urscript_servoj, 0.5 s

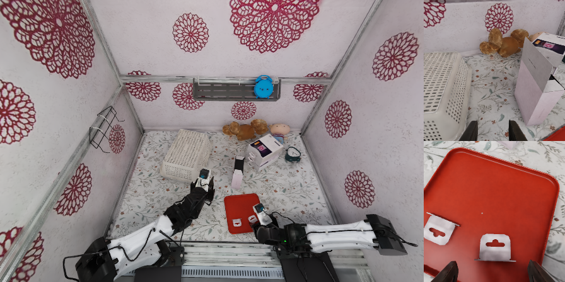R joints 82 48 16 -32 34 51, 117 -140 52, 61 29 -74, 42 -91 -1, 66. L joints -54 59 31 9 -30 -10, 264 82 227, 89 -37 -27, -39 -92 -1, 30. Camera -119 87 937, 65 -3 -76, -5 -100 0
servoj([1.4311, 0.8440, 0.2720, -0.5566, 0.5851, 0.8824]) # right
rq_move(72) # right
servoj([-0.9360, 1.0265, 0.5416, 0.1562, -0.5172, -0.1708]) # left
rq_move(172) # left

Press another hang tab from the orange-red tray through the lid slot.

servoj([1.4466, 0.8891, 0.2468, -0.4964, 0.6367, 0.8980]) # right
rq_move(73) # right
rq_move(170) # left
